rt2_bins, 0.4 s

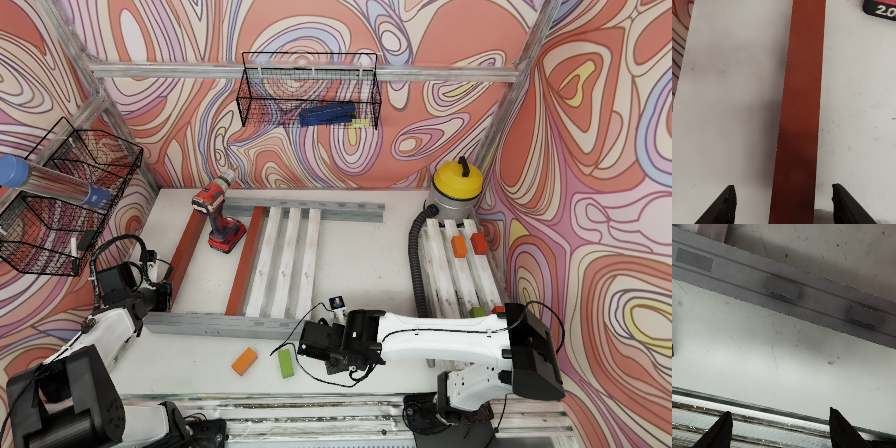R 120 -75 112, 28 3 -96, 13 -99 1, 58. L 348 398 83, 67 10 -74, -3 -99 -16, 57. Camera -118 -16 872, 63 -8 -77, -12 -99 1

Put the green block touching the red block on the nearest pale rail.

0 122 201 107 123 127 143 96 128 128 128 128 128 128 96
